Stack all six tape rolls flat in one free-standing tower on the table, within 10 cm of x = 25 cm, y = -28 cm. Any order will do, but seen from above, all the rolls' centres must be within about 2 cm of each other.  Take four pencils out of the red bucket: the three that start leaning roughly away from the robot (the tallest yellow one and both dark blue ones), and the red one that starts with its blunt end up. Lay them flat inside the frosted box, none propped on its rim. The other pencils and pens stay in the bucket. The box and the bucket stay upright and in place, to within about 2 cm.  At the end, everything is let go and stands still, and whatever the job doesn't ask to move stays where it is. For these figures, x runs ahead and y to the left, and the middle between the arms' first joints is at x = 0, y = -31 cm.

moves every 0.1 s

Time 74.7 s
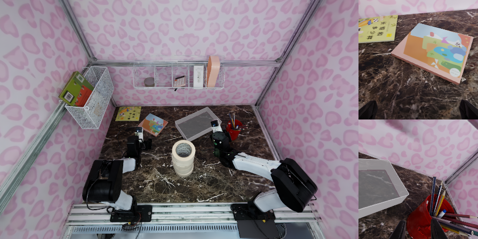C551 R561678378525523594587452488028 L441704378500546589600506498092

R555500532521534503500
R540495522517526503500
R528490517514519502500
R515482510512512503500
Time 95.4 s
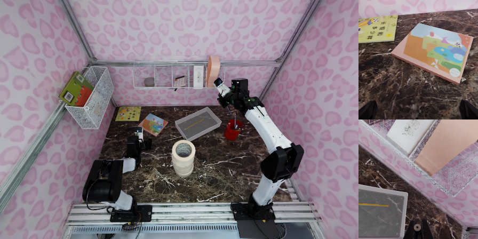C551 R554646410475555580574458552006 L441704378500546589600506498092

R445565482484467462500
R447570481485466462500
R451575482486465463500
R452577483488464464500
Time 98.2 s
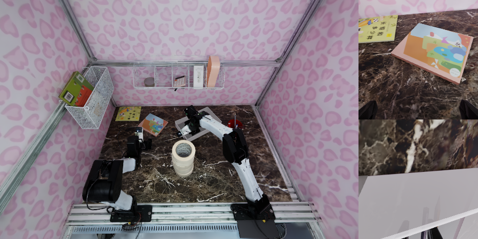C551 R515717398480593530449464578020 L441704378500546589600506498092

R500495501
R500495501
R500495501
R500495501
R500495501
R500496501
R500496501
R500496501
R500496501
R502483497499500500500
R504470494498500499500
R503452497501503501500
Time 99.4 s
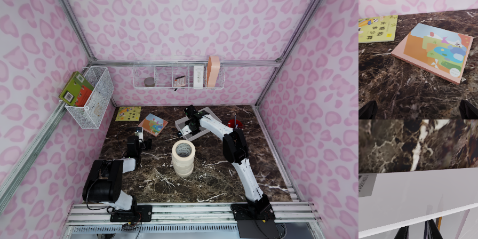C551 R516717397481594527449467579020 L441704378500546589600506498092

R501438503504506504500
R508432505508518511507
R515431507510530517507
R531440506511539521500
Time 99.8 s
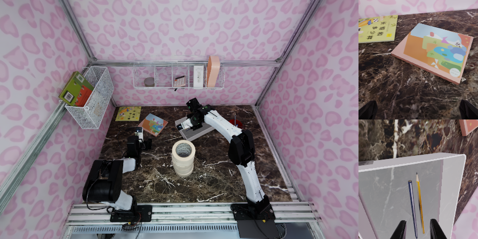C551 R518696396477590536464457583027 L441704378500546589600506498092

R538446512512544524500
R549457517512548525500
R554464521513549526500
R557471520513550526500
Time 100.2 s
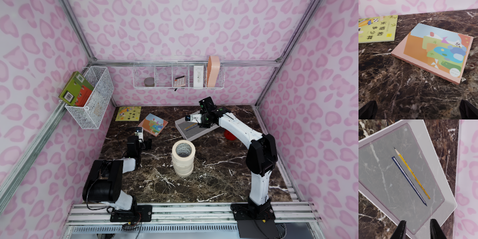C551 R533685395479582553511448585027 L441704378500546589600506498092

R559474519513550526500
R561477520514550526500
R564480519515550525500
R566485518514550525500
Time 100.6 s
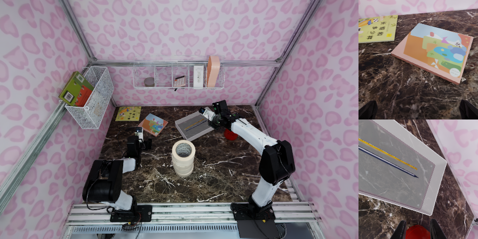C551 R553683396491575566558450564027 L441704378500546589600506498092

R567487517514550524500
R566489516515550524500
R566491514515550524500
R561492513515547523500
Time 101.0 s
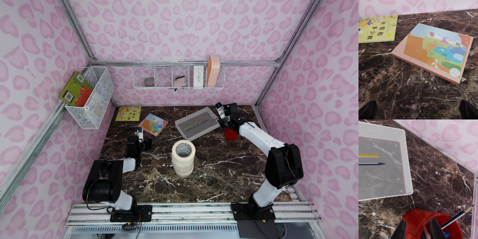C551 R572684398510570571588461526027 L441704378500546589600506498092

R557491512515544522500
R546491510514535518500
R536491508513527514500
R523491507511518509500
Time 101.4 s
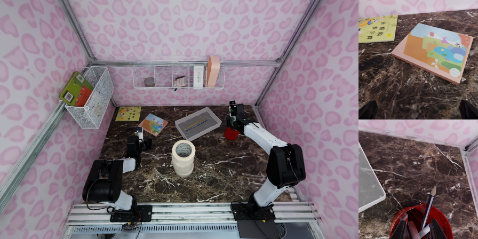C551 R584685399521568571596474496027 L441704378500546589600506498092

R514489507509512505500
R509488507508508502500
R508488507507506501500
R508488507507505500500
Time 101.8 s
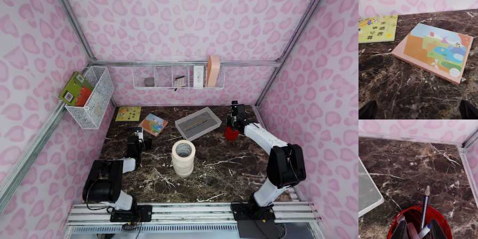C551 R586685399523566571597478489027 L441704378500546589600506498092

R508489506506505500500
R507490505505504500500
R505493503503503500500
R503496502
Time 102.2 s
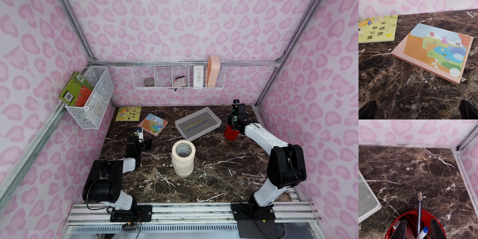C551 R587683400525563573597479485027 L441704378500546589600506498092

R501498501
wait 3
R501502507
R503505513501499500500
R505509518
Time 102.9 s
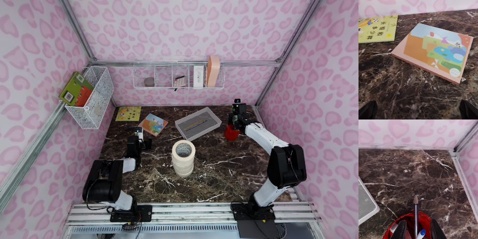C551 R589681401527562574596479483027 L441704378500546589600506498092

R504515520
R501521520498497500500
R499522518498496500500
R499519517498496500500
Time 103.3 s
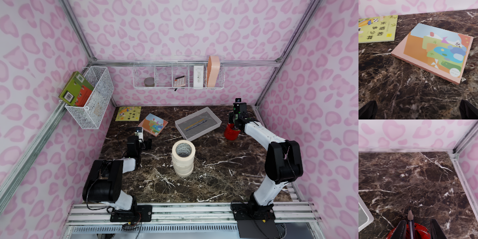C551 R592685406528561574596480481027 L441704378500546589600506498092

R499518516498496499500
R497514513498496499500
R496513509497496500500
R495511506497496500495
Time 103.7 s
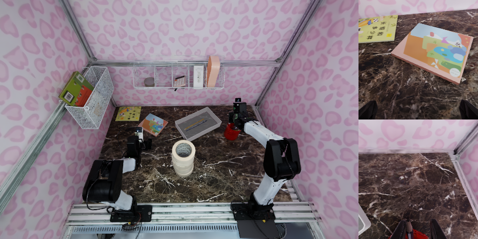C551 R592686408527561574596480481026 L441704378500546589600506498092

R495510506497496500495
R495512505497497500492
R495513504497497499492
R496513503497497499492
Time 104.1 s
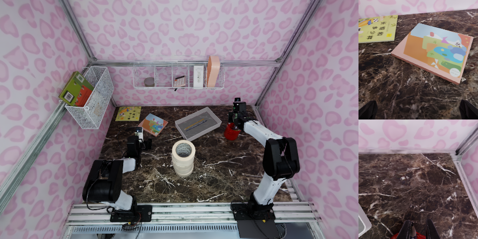C551 R592687409527562574596479483015 L441704378500546589600506498092

R497508501498498500493
R497503501499498500494
R498499500500499500495
R499499500500500500495
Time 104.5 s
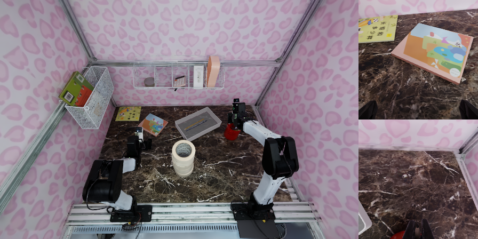C551 R591689409525563574597479485007 L441704378500546589600506498092

R500499500500500500495
R500499500500500500495
R500499500500500500495
R500493503502500500506
R499486506
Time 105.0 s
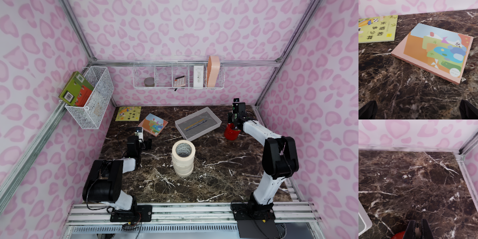C551 R591688410525562574597479485007 L441704378500546589600506498092

R499477509504501500500
R499473510505500501500
R500473508504501501500
R500473507503501501500
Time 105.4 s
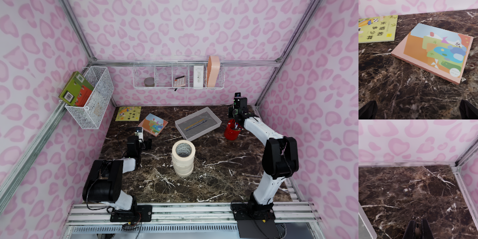C551 R591679414525557578597481484007 L441704378500546589600506498092

R499468507504501501500
R500466507504501501500
R501464506504501501500
R502461506503501501500
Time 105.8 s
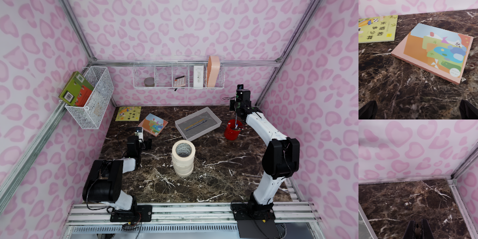C551 R590664418524550583597484482007 L441704378500546589600506498092

R503459506504501502500
R503460506504501502500
R503480502
R504498500
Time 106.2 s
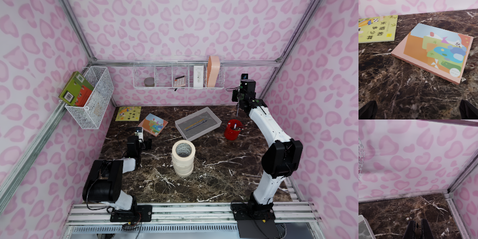C551 R590648421523543587597486481007 L441704378500546589600506498092

R503512498496501501500
R503514498496501501500
R503511498497501501500
R503510498497501501500
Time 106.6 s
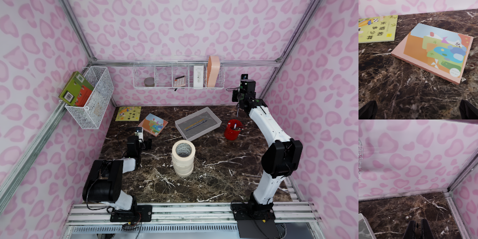C551 R590649421524544586597486481007 L441704378500546589600506498092

R502510498497501501500
R501508499
R500507499
R500505500
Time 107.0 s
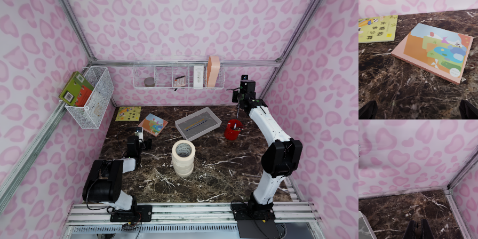C551 R591651420524546585597486480007 L441704378500546589600506498092

R500503500
hold
hold
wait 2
R491502493496502507500
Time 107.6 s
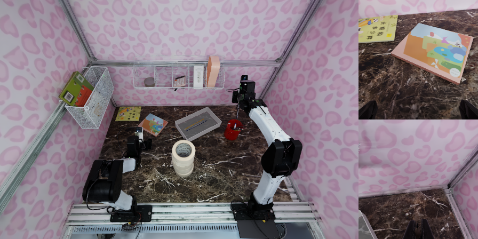C551 R591652420524547585597487480007 L441704378500546589600506498092

R483505487491503513500
R464505482489507523500
R446501479490510530500
R432517480490514535500
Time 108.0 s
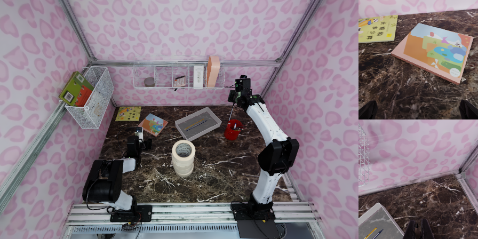C551 R581653417518558579596505474007 L441704378500546589600506498092

R430535482488518537500
R441558488484520536500
R449570492483522534500
R457574494481522532500
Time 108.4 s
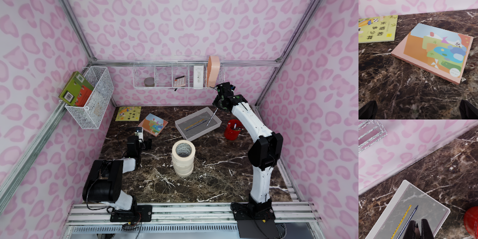C551 R561671414509575566584530455007 L441704378500546589600506498092

R459572495481522531500
R461570496480521531500
R462569496479520530500
R467558497481518527500
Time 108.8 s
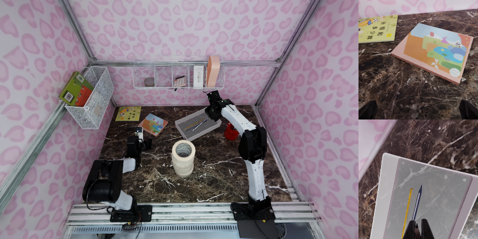C551 R551697414498588547562538431007 L441704378500546589600506498092

R471548498482516524500
R480531500489512517500
R488519501495508511500
R494512499498504506500
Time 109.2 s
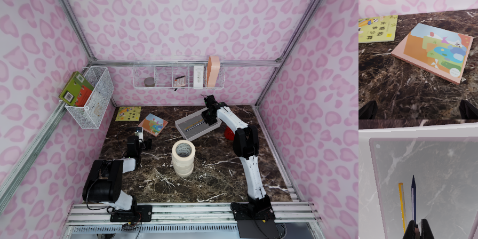C551 R545710413488592536547537420007 L441704378500546589600506498092

R497512500500502503500
R499512499
R500511499499500500500
R500504500
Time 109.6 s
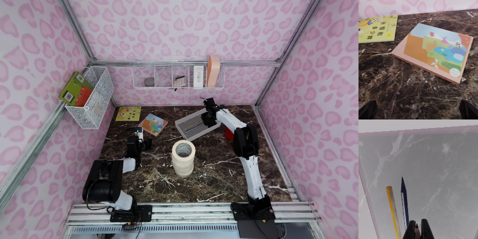C551 R545715412487593535545537419007 L441704378500546589600506498092

hold
R500499501501500500514
R500499501501500500514
R500499501500500499510
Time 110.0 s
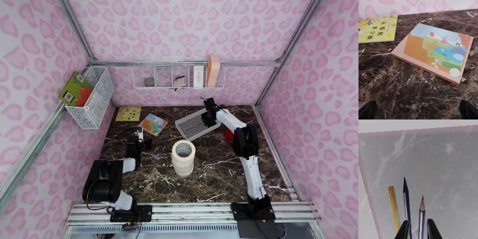C551 R545715413486592536545538419020 L441704378500546589600506498092

hold
hold
hold
hold
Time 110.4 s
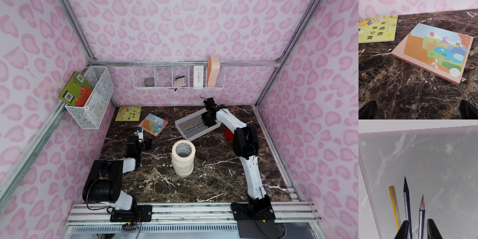C551 R545715413486593535545538419020 L441704378500546589600506498092

hold
hold
hold
R502488495499500499500
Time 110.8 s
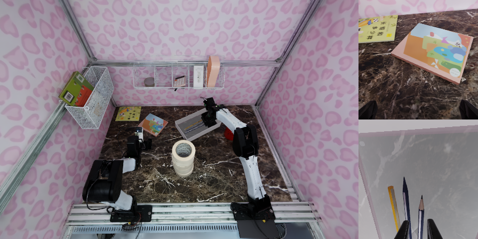C551 R545715413487593535545537418020 L441704378500546589600506498092

R504476491497500499500
R503462492498500500500
R502452494500500501500
R505445487501502507500
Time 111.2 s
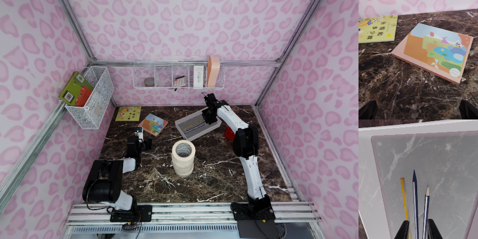C551 R545705412487593535545537418020 L441704378500546589600506498092

R510442478500503513500
R521430466499507522500
R528415460499509529500
R536412455499511535500
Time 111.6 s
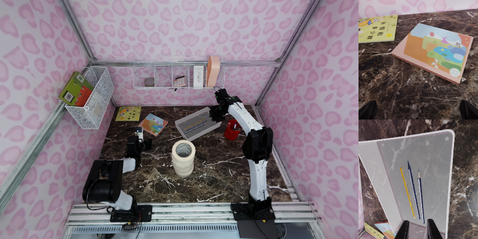C551 R554689404474591534530541414020 L441704378500546589600506498092

R539418453498511538500
R544436448496511540500
R546448447496509541500
R549462445498508541500
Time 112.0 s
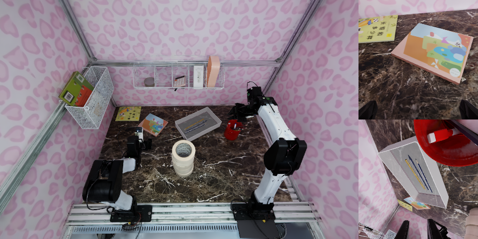C551 R572672392454581537503543410020 L441704378500546589600506498092

R551467447502507541500
R550479451508504538500
R549487458515502535500
R536503472518499528500
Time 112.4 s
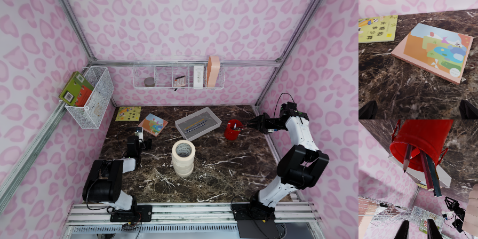C551 R598671376434559548469537412020 L441704378500546589600506498092

R526513485520498522500
R510513497518496516500
R501514504514496512500
R497504504511496508500
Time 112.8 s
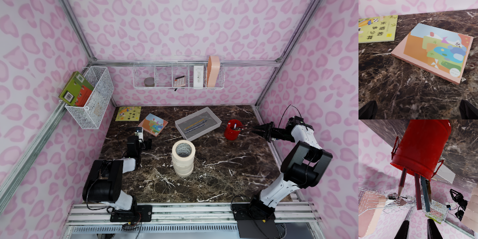C551 R605679374428544553463539416020 L441704378500546589600506498092

R495495502509497505500
R494490500508497504500
R494490499507498503500
R494491499506498503500
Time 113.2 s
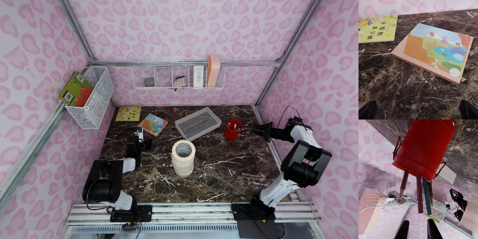C551 R605679375427542553463542417020 L441704378500546589600506498092

R494491498506498504500
R495492498504498503500
R496494498503499502500
R497495498
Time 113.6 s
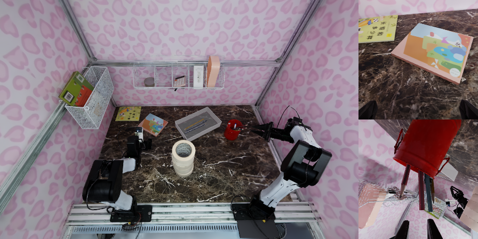C551 R604678375425538554463544418020 L441704378500546589600506498092

R498497498
R499496499
R500496500
R500497500
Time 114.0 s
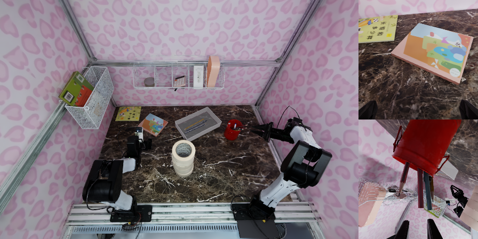C551 R603677375425537554463544418020 L441704378500546589600506498092

hold
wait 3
R498505503500497497500
R495509505502493493500
R492511511503493492500
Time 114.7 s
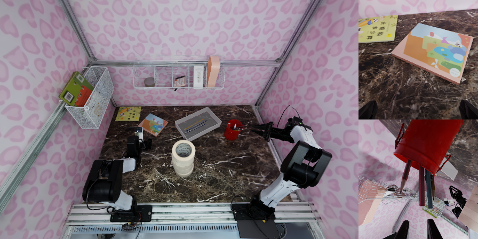C551 R603676375424538553467548419020 L441704378500546589600506498092

R488516515503494492500
R487520515501496495500
R489521514499498496500
R490521511496500499500
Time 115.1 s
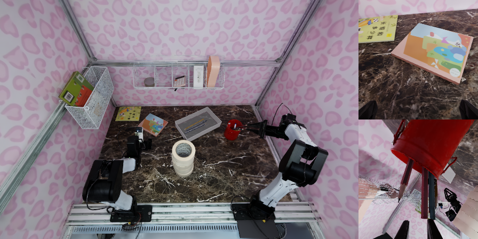C551 R598678378423539551473552419020 L441704378500546589600506498092

R491521509494501500500
R494519506494501500500
R498515505495501499500
R501513504496501499495
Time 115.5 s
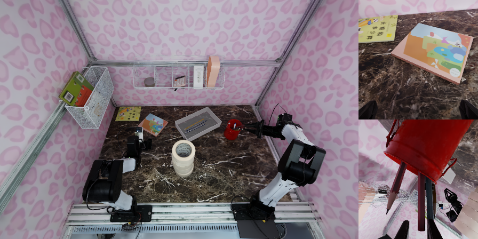C551 R595680379423539550473550418019 L441704378500546589600506498092

R501513503496501499495
R501512503497501499492
R501513502497501499493
R501512502497501499494
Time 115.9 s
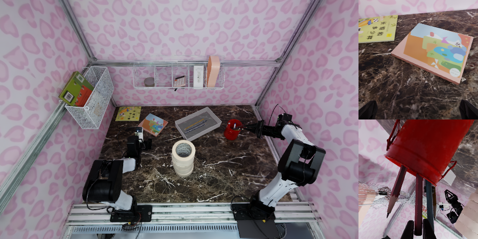C551 R595681380423540550472550418009 L441704378500546589600506498092

R500509501497500499495
R500506501498500500495
R501505501498500499495
R501505500498500499495
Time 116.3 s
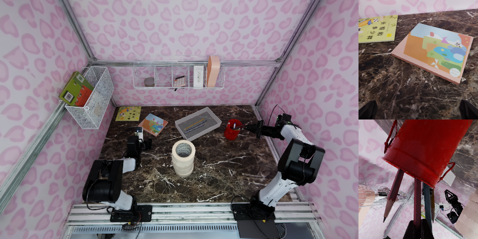C551 R595682380423540550472549417007 L441704378500546589600506498092

R501505500498500499495
R500498494496500500506
R500491488493500500500
R501481484493500500500
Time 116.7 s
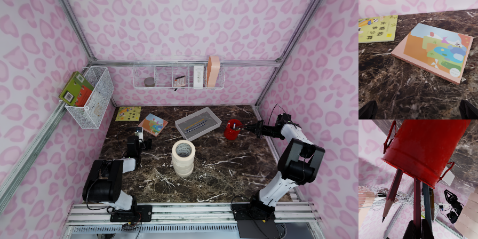C551 R595681379423542548473547416007 L441704378500546589600506498092

R501472480492501500500
R501463478494501501500
R501455477496500501500
R501445476498501499500
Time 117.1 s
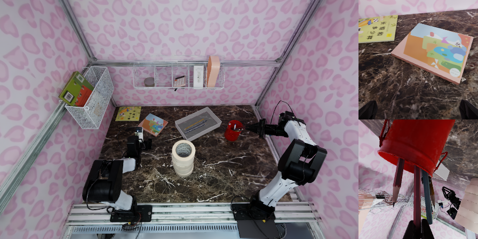C551 R596676376424547544473538412007 L441704378500546589600506498092

R499439475500501498500
R494434474502502495500
R490433474503503493500
R483437475503504492500
